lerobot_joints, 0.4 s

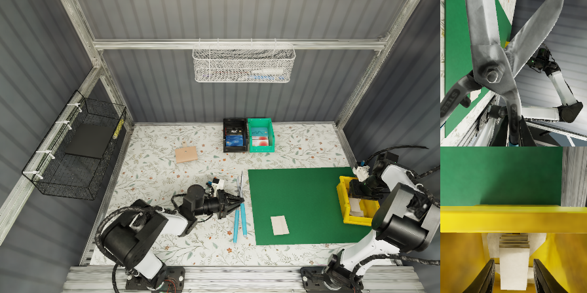R joints -33 100 67 -50 -3 -25, 286 -477 54, 13 -1 -99, -13 -99 0, 40. L joints -35 92 22 59 43 -93, 233 2 128, 20 -97 -16, 20 -12 97, 13. Camera -108 61 900, 61 2 -79, 0 -100 -2
{"right_j1.pos": -33.2, "right_j2.pos": 99.7, "right_j3.pos": 67.4, "right_j4.pos": -50.4, "right_j5.pos": -2.8, "right_j6.pos": -25.3, "right_grip.pos": 42, "left_j1.pos": -34.7, "left_j2.pos": 92.3, "left_j3.pos": 22.2, "left_j4.pos": 58.9, "left_j5.pos": 42.7, "left_j6.pos": -92.7, "left_grip.pos": 13}

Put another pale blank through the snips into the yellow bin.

{"right_j1.pos": -31.3, "right_j2.pos": 96.6, "right_j3.pos": 74.8, "right_j4.pos": -61.5, "right_j5.pos": -1.7, "right_j6.pos": -24.3, "right_grip.pos": 55, "left_j1.pos": -34.7, "left_j2.pos": 92.3, "left_j3.pos": 22.2, "left_j4.pos": 58.9, "left_j5.pos": 42.7, "left_j6.pos": -92.7, "left_grip.pos": 0}
